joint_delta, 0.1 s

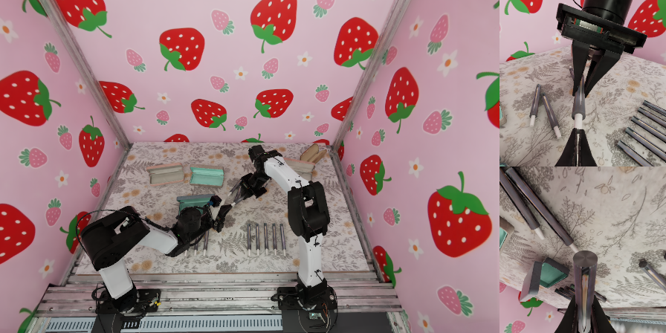R joints 22 116 97 -64 -24 69, 358 -89 102, -5 43 -90, -74 -62 -26, 13. L joints -48 104 31 62 0 0, 300 -24 107, 66 -72 -19, -74 -68 1, 3. Camera -148 -78 893, 65 -3 -76, -2 -100 3

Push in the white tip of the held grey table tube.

R502503502494490495487 L499526531496496499501
